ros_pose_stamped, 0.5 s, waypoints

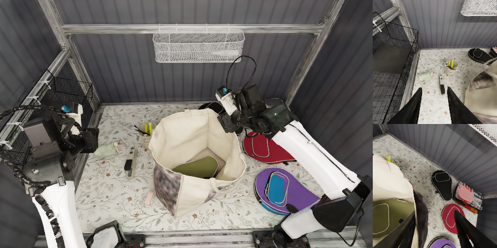R 363 -115 316, 72 19 -67, 48 -83 28, 69. L 264 357 359, 86 0 -52, 0 -100 0, 45. Camera -137 53 865, 64 -2 -77, -2 -100 0
right_pose: {position: {x: 0.3626, y: -0.1149, z: 0.3164}, orientation: {x: 0.867, y: 0.287, z: 0.406, w: 0.026}}
right_gripper: {position: 0.0692}
left_pose: {position: {x: 0.2638, y: 0.3569, z: 0.3586}, orientation: {x: 0.871, y: -0.001, z: 0.492, w: 0.001}}
left_gripper: {position: 0.0447}

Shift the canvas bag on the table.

right_pose: {position: {x: 0.3627, y: -0.1117, z: 0.2989}, orientation: {x: 0.863, y: 0.296, z: 0.408, w: 0.024}}
right_gripper: {position: 0.0697}
left_pose: {position: {x: 0.2638, y: 0.3569, z: 0.3586}, orientation: {x: 0.870, y: -0.003, z: 0.493, w: 0.002}}
left_gripper: {position: 0.0454}
